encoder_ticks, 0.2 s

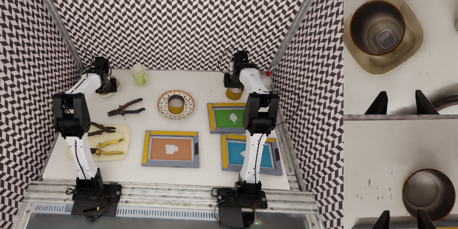R joints 0 128 112 -45 -1 0, 550 -301 106, 47 0 -88, 0 -100 0, 32. L joints 1 116 92 -37 -7 -9, 498 335 99, 46 13 -88, 22 -97 -3, 32. Camera -191 -28 926, 55 3 -84, 4 -100 -1
2054,3502,3319,1531,2036,2053,32,2054,3363,3094,1622,1965,1941,32

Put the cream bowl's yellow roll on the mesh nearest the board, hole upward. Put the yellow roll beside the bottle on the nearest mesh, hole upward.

2054,3502,3319,1531,2036,2053,33,2108,3409,3161,1644,2008,1999,33
